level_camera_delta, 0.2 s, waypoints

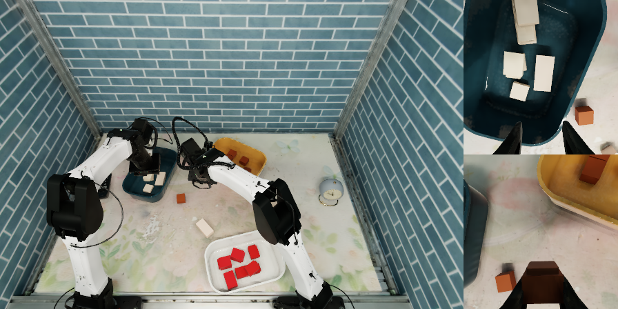R -100 788 552, -10 87 47, 99 15 -6, 31. L -293 779 561, 3 98 22, 100 -5 9, 43. Camera 901, 0 77 64, 100 -1 0

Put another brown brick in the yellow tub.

R548487541488517515485 L548501442488467497501
